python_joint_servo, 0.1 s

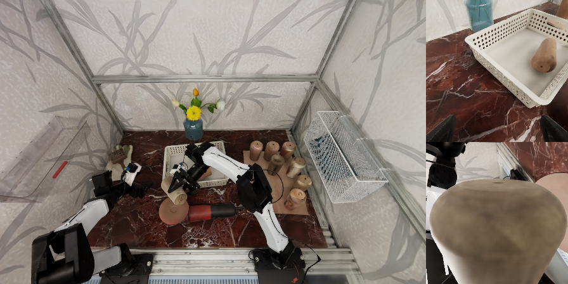R joints 42 129 113 -78 -74 15, 211 101 211, -65 71 -27, -7 -41 -91, 59. L joints 17 75 30 1 46 33, 328 274 127, 68 -55 -48, -62 -78 1, 94. Camera -91 -45 878, 64 -1 -76, -4 -100 -1
right.servo_j([0.731, 2.246, 1.976, -1.370, -1.296, 0.270])
right.gripper.move(0.059)
left.servo_j([0.292, 1.308, 0.532, 0.017, 0.798, 0.580])
left.gripper.move(0.094)

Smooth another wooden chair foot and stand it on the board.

right.servo_j([0.731, 2.235, 2.018, -1.391, -1.387, 0.816])
right.gripper.move(0.019)
left.gripper.move(0.095)
